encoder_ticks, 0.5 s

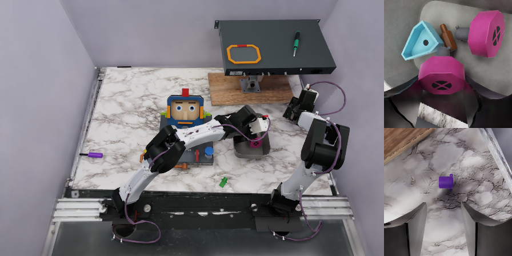R joints -18 103 58 2 8 7, 418 -460 50, 63 -36 -69, -49 -87 0, 49. L joints -59 133 110 -22 0 25, 323 -192 66, 37 -58 -73, -93 -21 -30, 54. Camera -164 42 956, 49 -1 -87, -1 -100 1
1840,3224,2706,2074,2142,2130,49,1377,3564,3294,1792,2043,2328,54

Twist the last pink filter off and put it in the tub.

1840,3224,2706,2074,2142,2130,50,1376,3565,3289,1801,2055,2332,40
